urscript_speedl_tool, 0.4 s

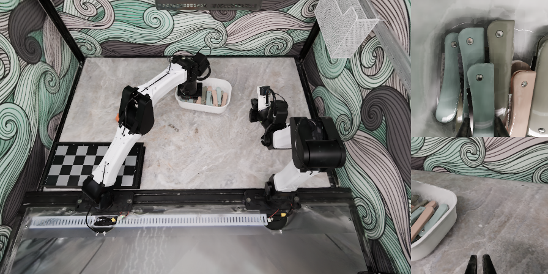R 210 742 560, -25 31 92, 96 1 26, 6. L -55 809 625, -1 98 21, 100 1 -2, 22. Camera 847, 1 88 47, 100 -1 0

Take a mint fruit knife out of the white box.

speedl(in_tool([0.000, 0.000, 0.000, 0.00, 0.00, 0.00]), a=5) # right
rq_move(238) # right
speedl(in_tool([0.006, 0.001, -0.041, -0.04, 0.04, -0.01]), a=5) # left
rq_move(255) # left
